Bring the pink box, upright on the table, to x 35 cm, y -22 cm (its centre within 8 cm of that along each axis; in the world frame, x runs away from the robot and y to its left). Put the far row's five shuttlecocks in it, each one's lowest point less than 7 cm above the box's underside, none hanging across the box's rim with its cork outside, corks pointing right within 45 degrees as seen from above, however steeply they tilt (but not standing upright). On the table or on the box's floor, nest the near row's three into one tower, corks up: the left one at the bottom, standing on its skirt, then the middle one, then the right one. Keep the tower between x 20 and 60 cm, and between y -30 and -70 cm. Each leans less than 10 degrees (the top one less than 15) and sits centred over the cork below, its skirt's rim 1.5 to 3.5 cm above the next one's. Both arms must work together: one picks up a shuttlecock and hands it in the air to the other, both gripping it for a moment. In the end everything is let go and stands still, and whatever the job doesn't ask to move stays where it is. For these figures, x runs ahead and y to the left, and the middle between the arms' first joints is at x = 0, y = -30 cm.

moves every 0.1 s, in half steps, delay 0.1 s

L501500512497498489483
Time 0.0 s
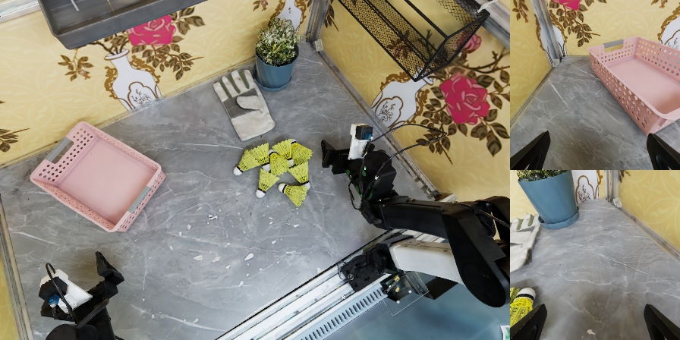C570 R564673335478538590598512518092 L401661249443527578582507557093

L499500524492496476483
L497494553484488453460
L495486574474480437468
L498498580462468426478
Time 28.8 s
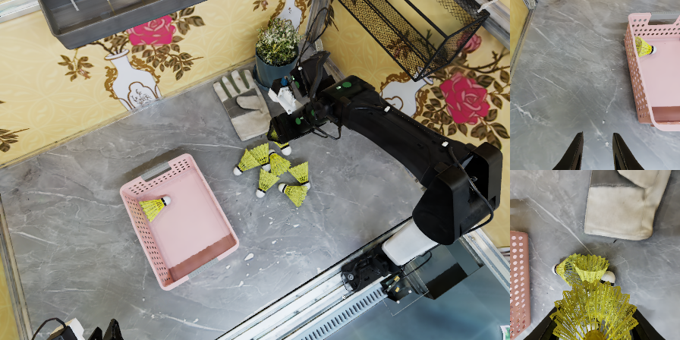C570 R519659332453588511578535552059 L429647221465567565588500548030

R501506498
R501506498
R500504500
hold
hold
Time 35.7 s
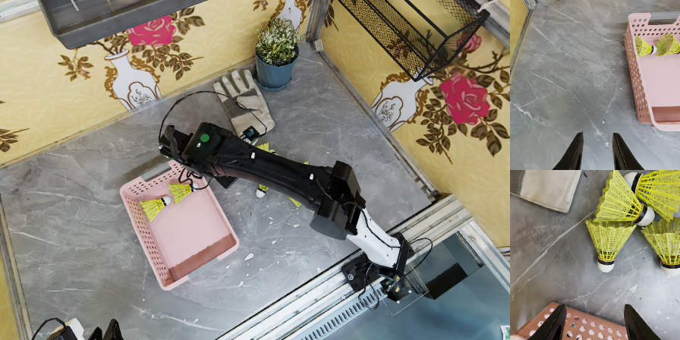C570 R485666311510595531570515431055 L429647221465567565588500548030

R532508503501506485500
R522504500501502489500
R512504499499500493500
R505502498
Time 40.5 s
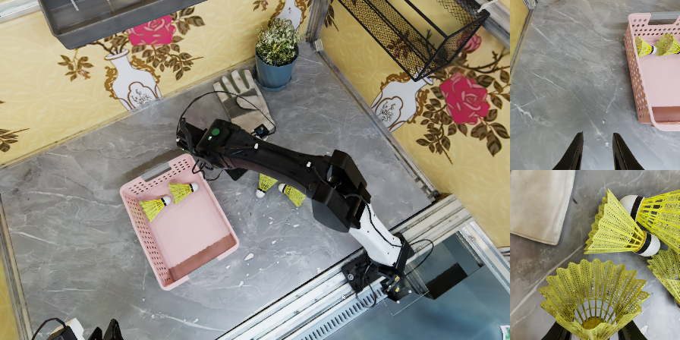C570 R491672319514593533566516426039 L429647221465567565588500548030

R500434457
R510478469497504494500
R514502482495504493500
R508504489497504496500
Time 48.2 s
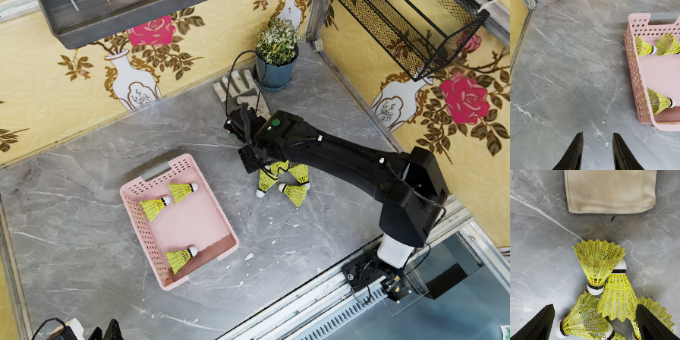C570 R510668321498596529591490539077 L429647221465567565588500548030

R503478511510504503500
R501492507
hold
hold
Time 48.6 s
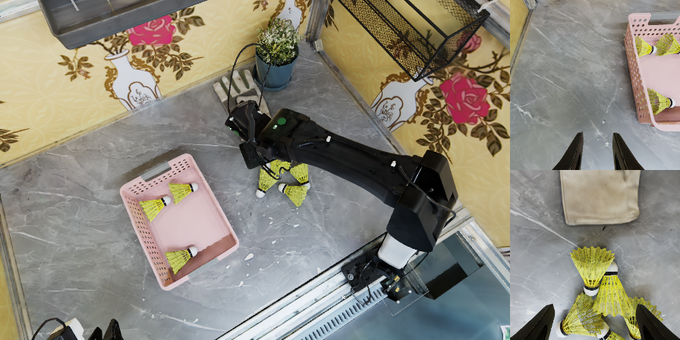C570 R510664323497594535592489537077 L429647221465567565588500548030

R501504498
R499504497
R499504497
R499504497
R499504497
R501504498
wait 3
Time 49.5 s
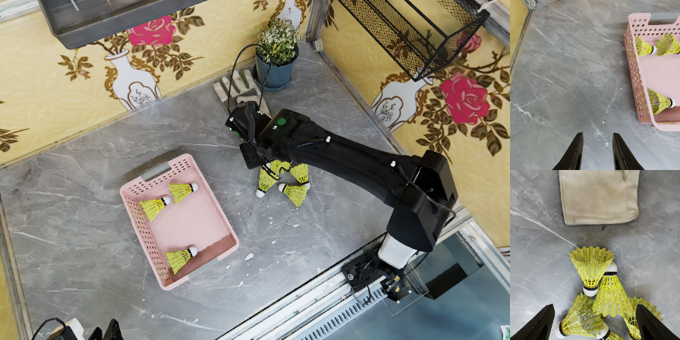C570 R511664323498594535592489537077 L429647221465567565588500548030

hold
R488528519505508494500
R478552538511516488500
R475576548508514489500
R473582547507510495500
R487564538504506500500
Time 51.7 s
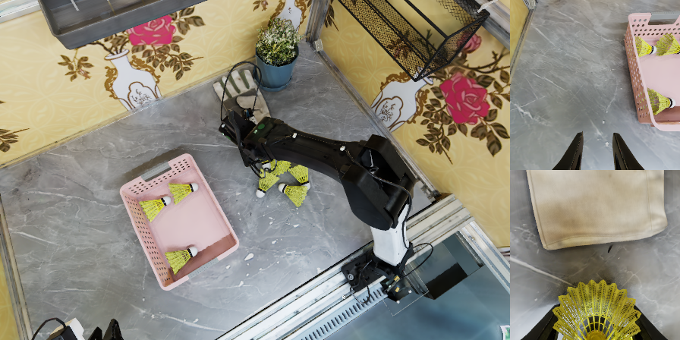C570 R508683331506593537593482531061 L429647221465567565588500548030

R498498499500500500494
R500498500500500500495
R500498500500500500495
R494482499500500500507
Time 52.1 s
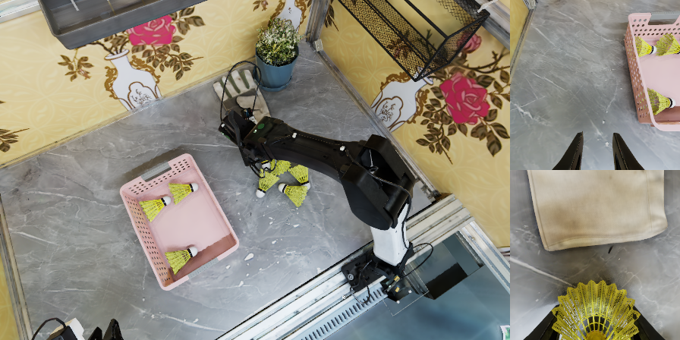C570 R508683331506593537593482531059 L429647221465567565588500548030

R489466499
R481418492
R480382483
R480378469
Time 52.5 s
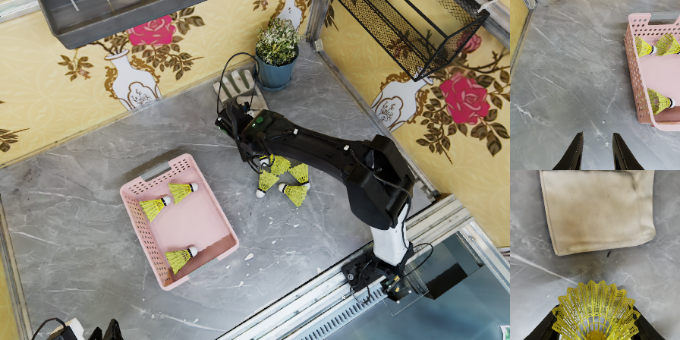C570 R505675333505592538594483530059 L429647221465567565588500548030

R481394454
R499444454493502492500
R511480465493504492500
R518506478493504492500
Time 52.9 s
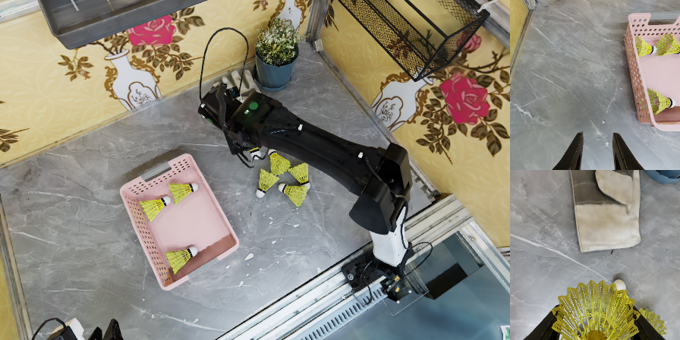C570 R500659329502592539593484532059 L429647221465567565588500548030

R515508485496504495500
R509508491
R506506492
R506506492
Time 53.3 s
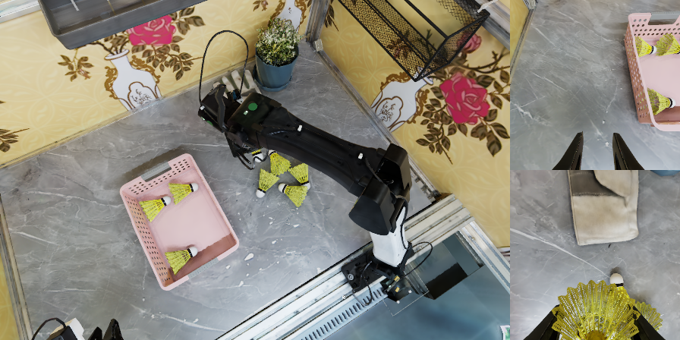C570 R501659328505593537593482532059 L429647221465567565588500548030

R505502496
hold
R500494500
R498494499
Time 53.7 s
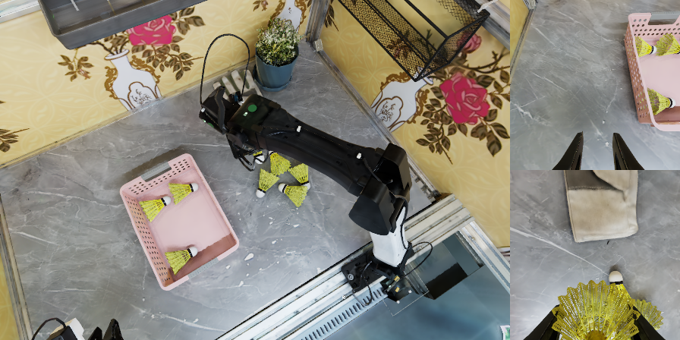C570 R502660327506593536593482531059 L429647221465567565588500548030

R497494501
R497492501
R497492501
R497492501
R497492501
R497492501
R497494501
R497494501
R497494501
R497494501
R497494501
R497496501
hold
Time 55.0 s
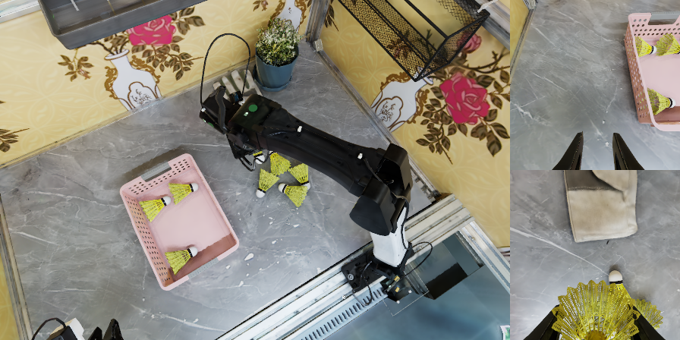C570 R502660327506593537593482531059 L429647221465567565588500548030

hold
R489492483494488499500
R479484466490474497500
R459468424478442495500
R443460384465416493500
R431458351458392494500
R431466335454380494500
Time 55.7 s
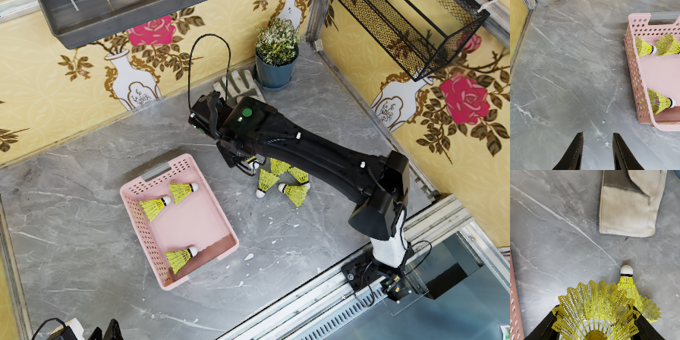C570 R494653318497595531582484555059 L429647221465567565588500548030

R433488327454374496500
R434506325455370499500
R432532324457368500500
R427544324459368505500
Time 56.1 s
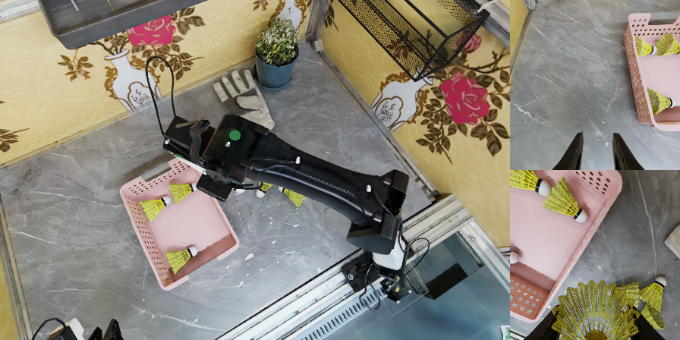C570 R482646294482598510536497593059 L429647221465567565588500548030

R429570338459372510500
R436588351458378512500
R453618392458396512500
R467646426457410513500
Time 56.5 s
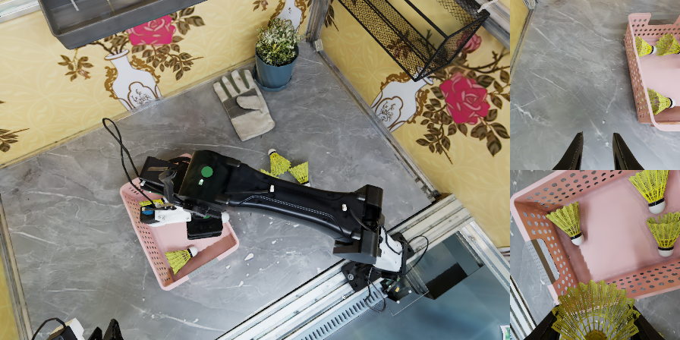C570 R471652271479596483476512596059 L429647221465567565588500548030

R481658454463436510500
R487656473471456507500
R486620484477474509500
R485588485482484509500
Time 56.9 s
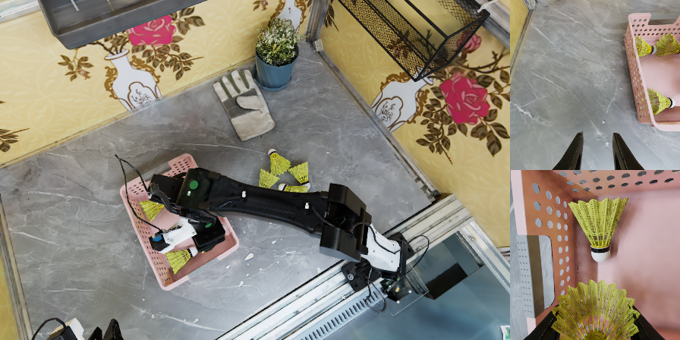C570 R470672265486593466448522583059 L429647221465567565588500548030

R489556487486492506500
R495542488486494502500
R502536488486496497500
R507536486485496494500
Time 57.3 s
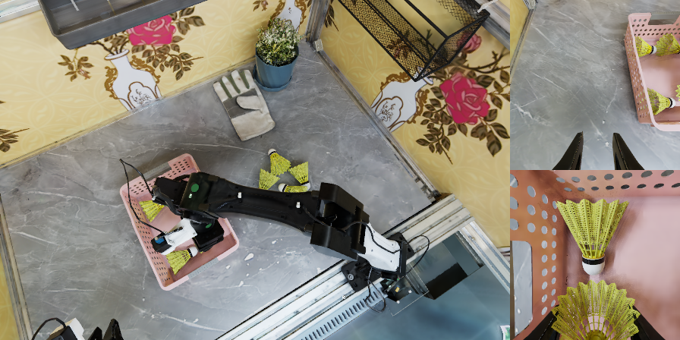C570 R467677265482592465444520581059 L429647221465567565588500548030

R508536484485496494514
R510536485483496493511
R511534488486498493506
R509524491489500494500
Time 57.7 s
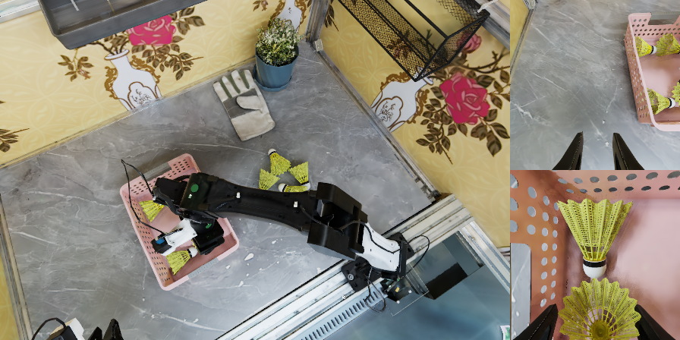C570 R467679265483591462443522579071 L429647221465567565588500548030

R505510494495500497500
R500498496
R498496499
hold
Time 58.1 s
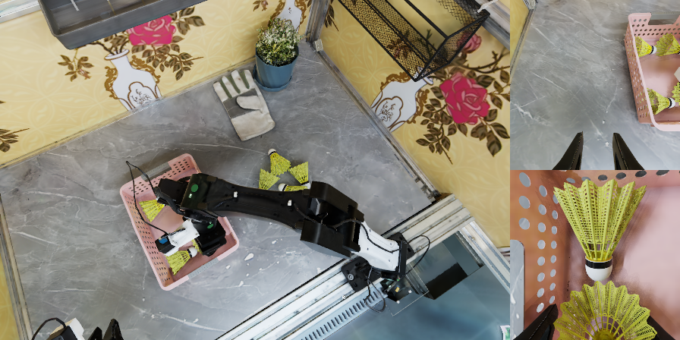C570 R468682264485590458444527578071 L429647221465567565588500548030

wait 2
R503482504
R503466508
R507428517503502499500
R508390527503506499500
R517372536507526490500
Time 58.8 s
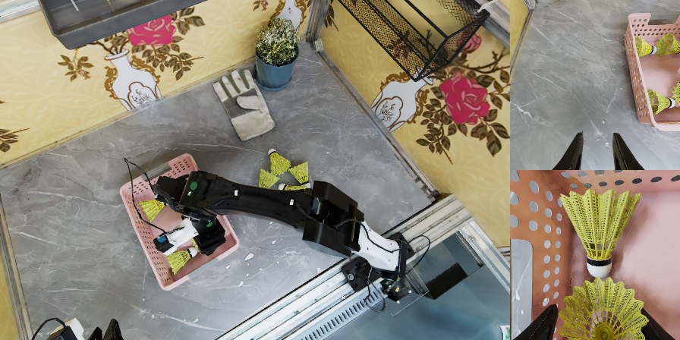C570 R468677265484590458444526578071 L429647221465567565588500548030

R532372537512546477500
R559390542516578465500
R577402552521602459500
R595420564524622458505
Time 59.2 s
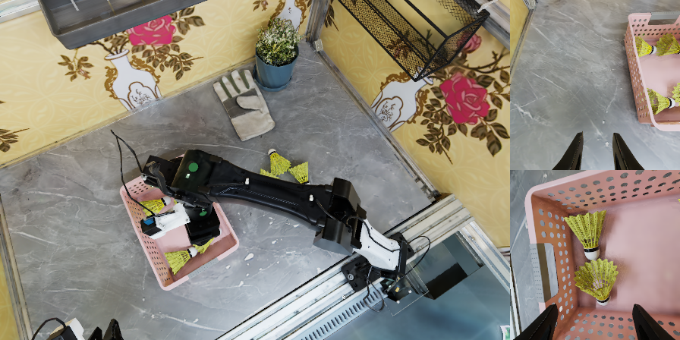C570 R469661270481592466463526589071 L429647221465567565588500548030

R600426577527632462505
R604448586528640463500
R601466591530644464500
R601490591534646466500
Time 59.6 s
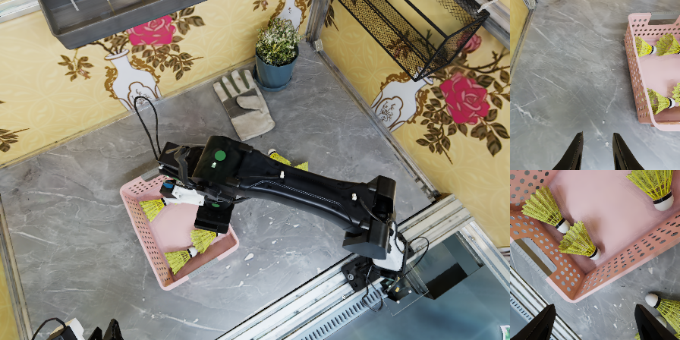C570 R483652279486598485525518595075 L429647221465567565588500548030

R600504589536646469500
R596520584543644478500
R587528584550642486500
R574534582556634496500
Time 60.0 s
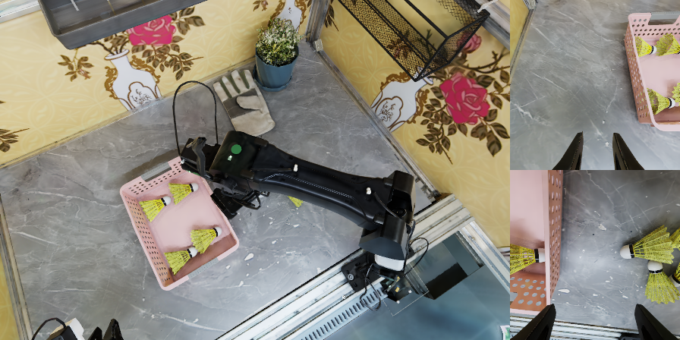C570 R498657288503600502580496559075 L429647221465567565588500548030

R562534584563628504500
R544520575559604508500
R529504565553582512500
R512484551541552512500
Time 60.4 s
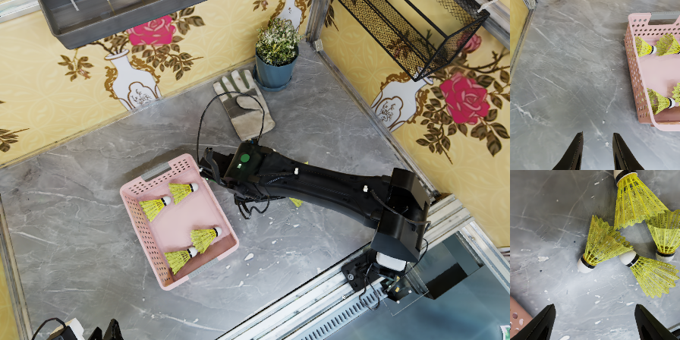C570 R509667295516597517598483507075 L429647221465567565588500548030

R506474539533532510500
R507468531525518509500
R509470525522512505500
R510470523519508503500
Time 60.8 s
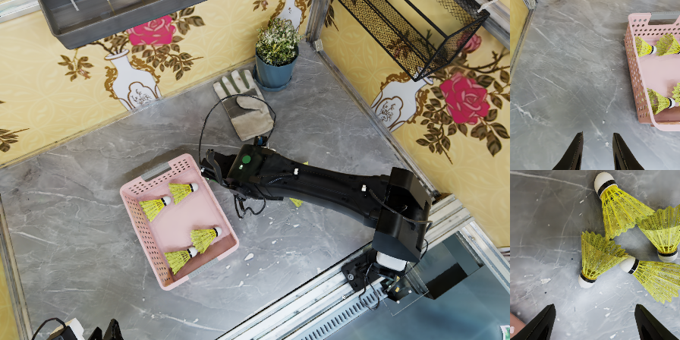C570 R508668298515596523599487491075 L429647221465567565588500548030

R511472522517506502500
R509476518515504501500
R508484515512504499500
R504494509505502498500
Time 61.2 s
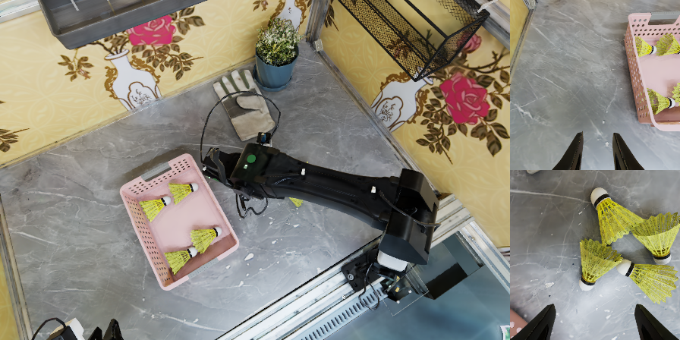C570 R509665300514595528599490487075 L429647221465567565588500548030

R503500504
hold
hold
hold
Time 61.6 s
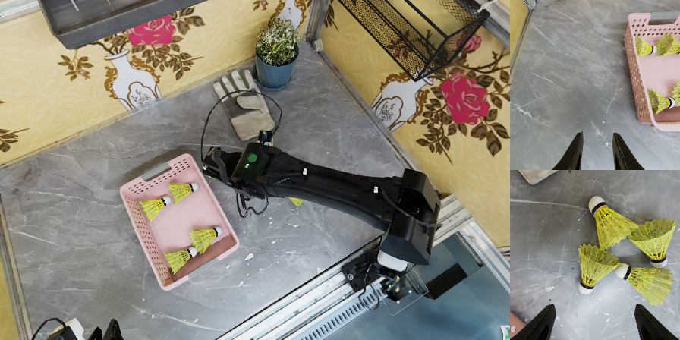C570 R510664301514594530598490486075 L429647221465567565588500548030

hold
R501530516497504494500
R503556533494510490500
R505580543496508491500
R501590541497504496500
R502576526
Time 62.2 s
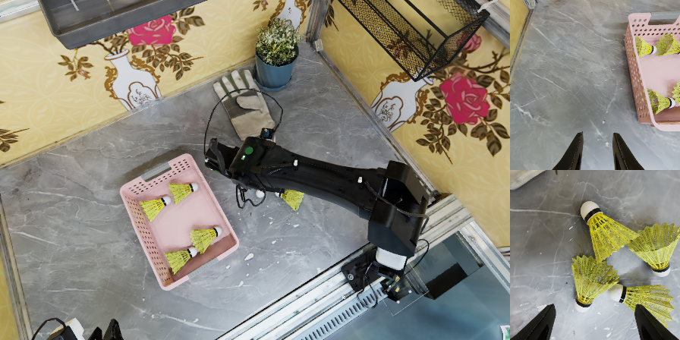C570 R512671306520594528597485481075 L429647221465567565588500548030

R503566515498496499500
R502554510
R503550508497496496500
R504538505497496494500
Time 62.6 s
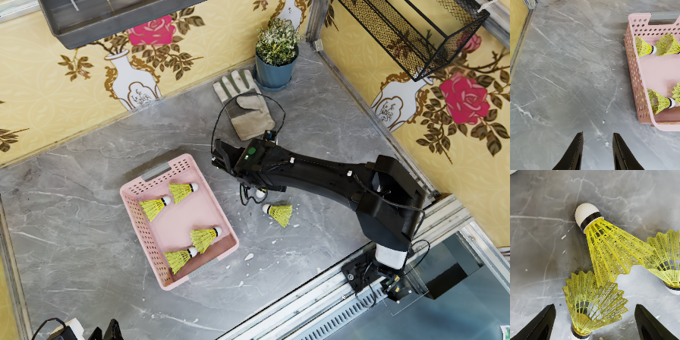C570 R513679308520594527597486480075 L429647221465567565588500548030

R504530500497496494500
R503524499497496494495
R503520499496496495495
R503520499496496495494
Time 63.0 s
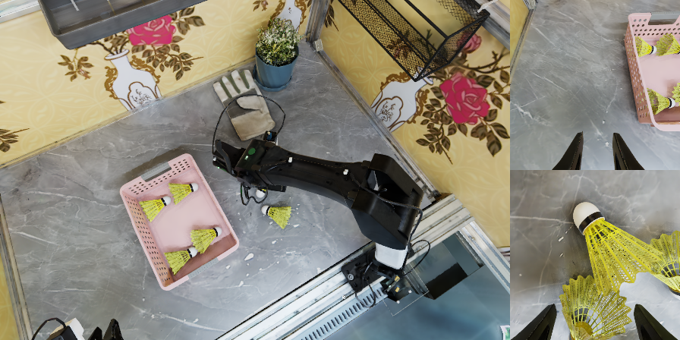C570 R514680309520594527597485480072 L429647221465567565588500548030

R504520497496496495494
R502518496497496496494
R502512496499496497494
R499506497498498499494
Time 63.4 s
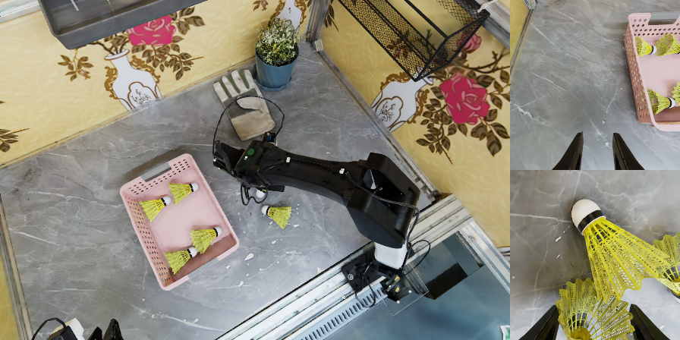C570 R514682309521594526597483481064 L429647221465567565588500548030

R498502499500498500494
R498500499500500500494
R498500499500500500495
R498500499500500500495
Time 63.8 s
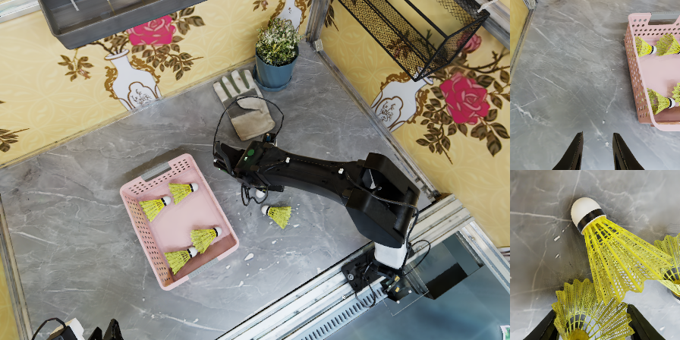C570 R514683309522594526597483482060 L429647221465567565588500548030

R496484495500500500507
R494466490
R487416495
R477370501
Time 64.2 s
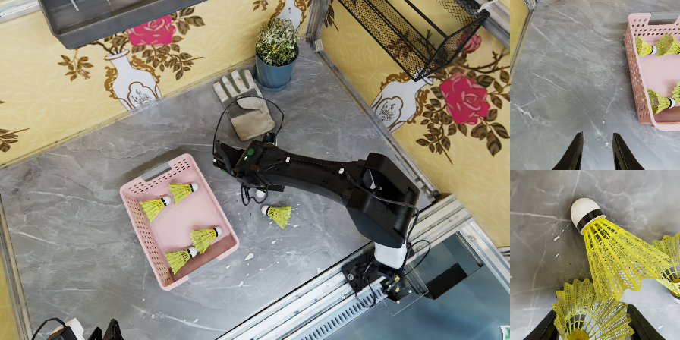C570 R514681309522594526597482482060 L429647221465567565588500548030

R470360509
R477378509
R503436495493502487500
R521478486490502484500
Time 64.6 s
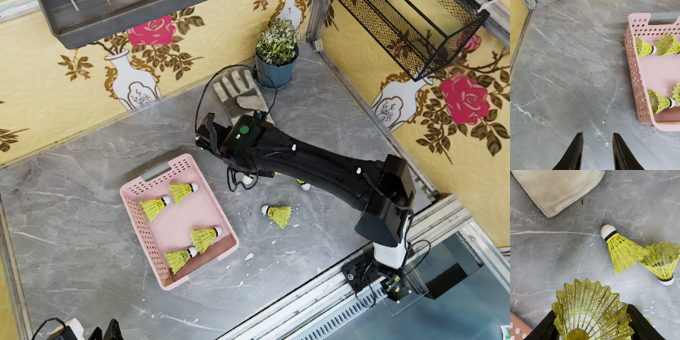C570 R505661313515594530598490482060 L429647221465567565588500548030

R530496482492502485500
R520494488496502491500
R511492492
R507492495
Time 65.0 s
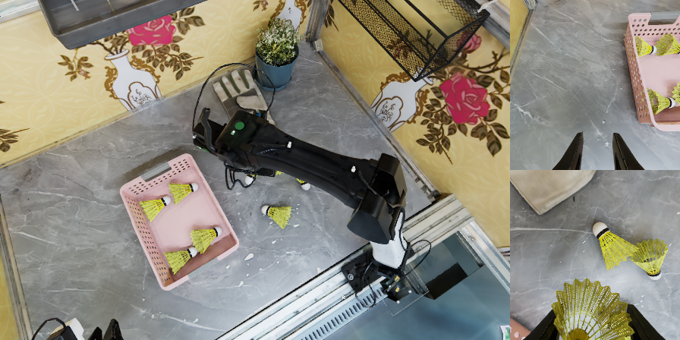C570 R507660312521594526597483482060 L429647221465567565588500548030

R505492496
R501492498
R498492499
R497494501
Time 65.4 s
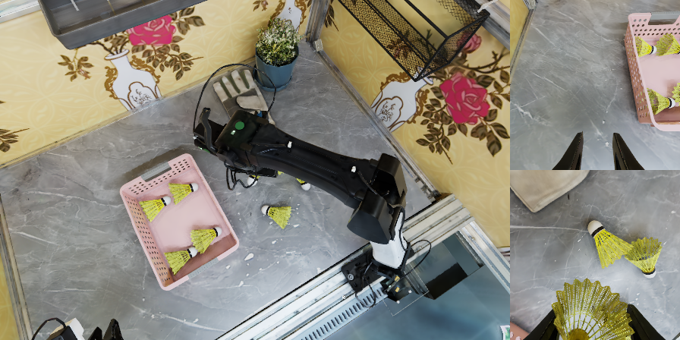C570 R508660311523594525597481482060 L429647221465567565588500548030

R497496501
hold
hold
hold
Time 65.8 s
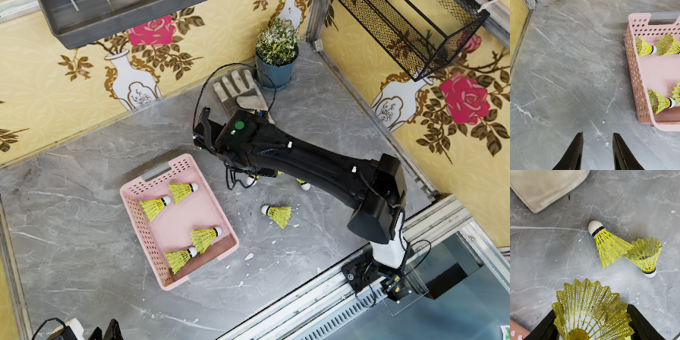C570 R508659311522594526597482482060 L429647221465567565588500548030

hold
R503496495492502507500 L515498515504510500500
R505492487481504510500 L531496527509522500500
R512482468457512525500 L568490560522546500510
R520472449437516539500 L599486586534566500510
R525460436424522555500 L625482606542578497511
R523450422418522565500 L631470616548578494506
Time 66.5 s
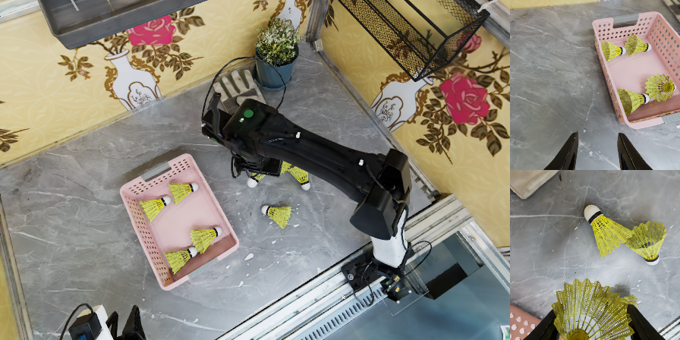C570 R510659309515599507596488476060 L440648229482562576597497524040

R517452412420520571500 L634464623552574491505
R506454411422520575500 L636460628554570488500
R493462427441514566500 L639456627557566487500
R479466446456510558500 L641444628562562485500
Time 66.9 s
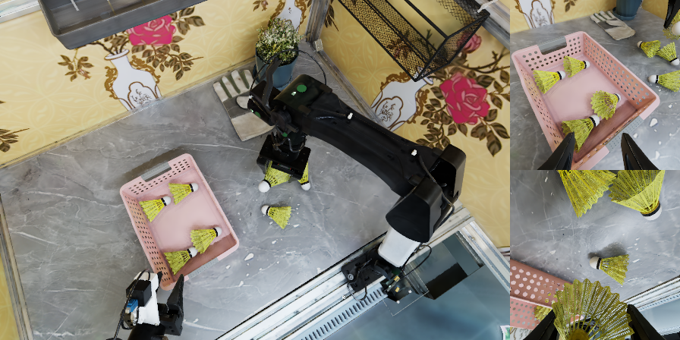C570 R518654299486595472592502462060 L461650247517550585598491485046

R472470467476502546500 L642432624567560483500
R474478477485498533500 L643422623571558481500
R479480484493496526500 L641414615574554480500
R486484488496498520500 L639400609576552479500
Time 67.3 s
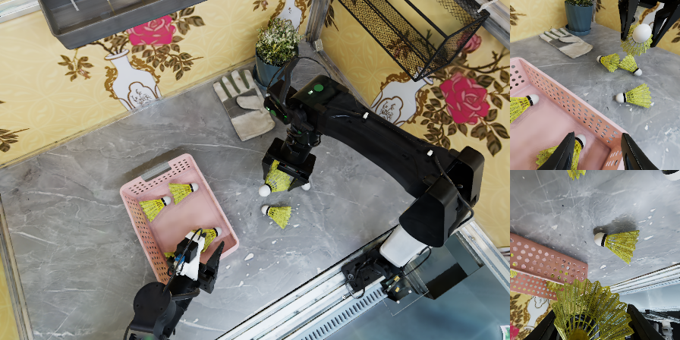C570 R516652295471587461590511457060 L481656266545537581589488456046

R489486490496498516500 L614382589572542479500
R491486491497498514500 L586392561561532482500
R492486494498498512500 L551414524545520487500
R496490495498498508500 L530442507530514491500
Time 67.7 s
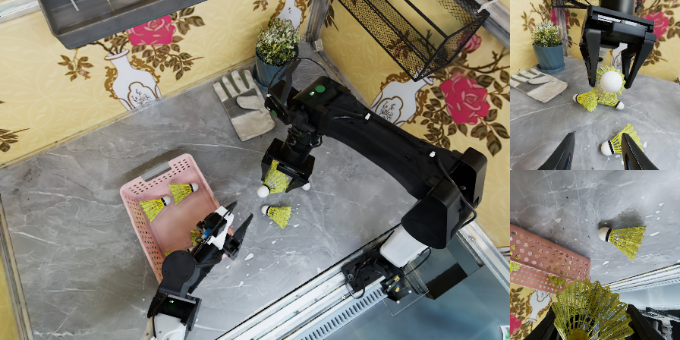C570 R515651294467586460590514458060 L497648280561513578579495439046

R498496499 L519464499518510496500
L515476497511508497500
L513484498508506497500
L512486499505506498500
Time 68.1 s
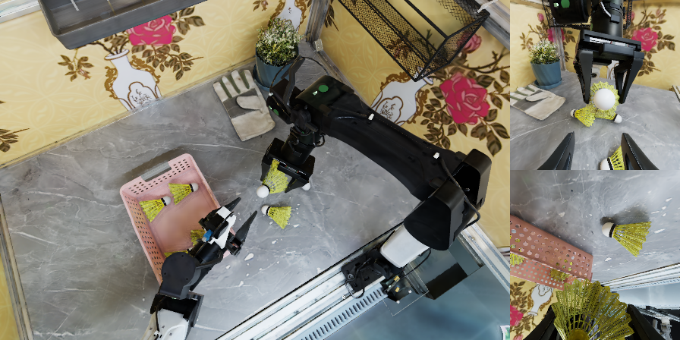C570 R515649294465584459589517458060 L498644281564505577577498436046

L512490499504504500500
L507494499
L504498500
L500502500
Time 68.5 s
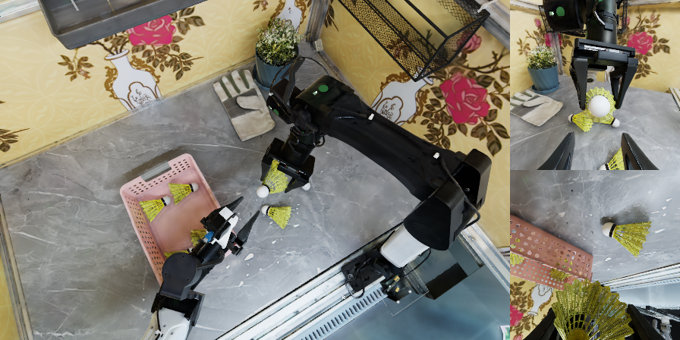C570 R515649294465584459589517459060 L500642281565503576576499435046

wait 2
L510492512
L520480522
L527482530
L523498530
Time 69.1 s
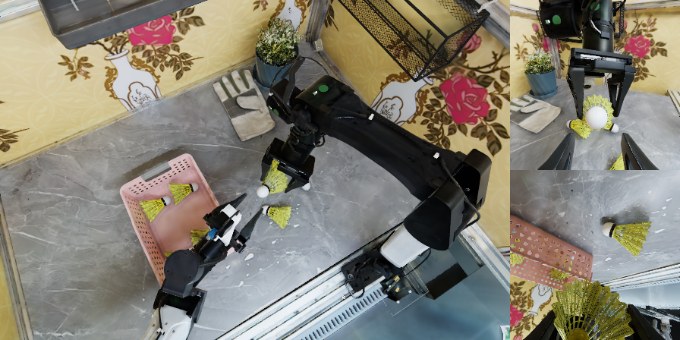C570 R515649294465584459589517459060 L503639282567500574574500433046

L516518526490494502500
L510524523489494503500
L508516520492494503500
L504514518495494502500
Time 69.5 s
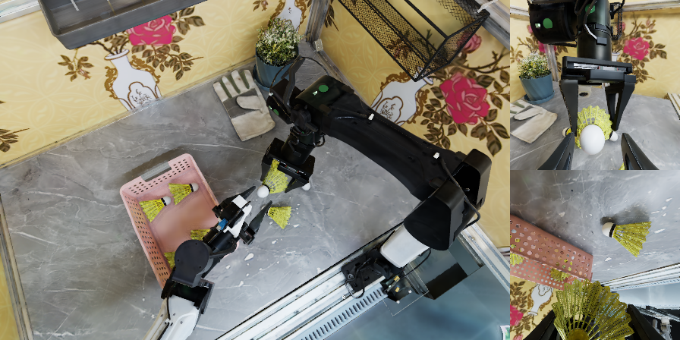C570 R515649294465584459589517459060 L507638286567501574574500433046

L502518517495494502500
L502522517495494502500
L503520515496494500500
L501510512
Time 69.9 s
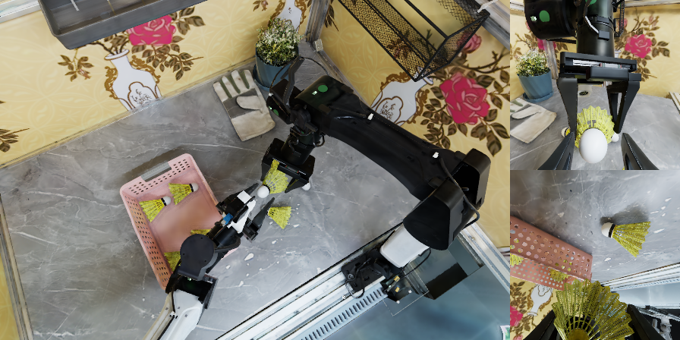C570 R515650294465584459589517458060 L508640288567503574574499433046

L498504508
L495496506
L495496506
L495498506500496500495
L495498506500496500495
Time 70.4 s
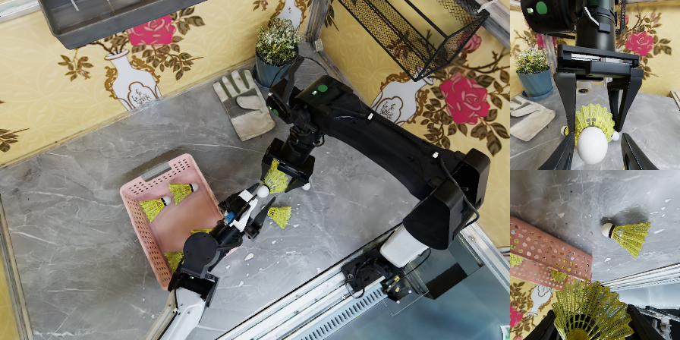C570 R515650294465584459589517459060 L509642288567504574574499433045

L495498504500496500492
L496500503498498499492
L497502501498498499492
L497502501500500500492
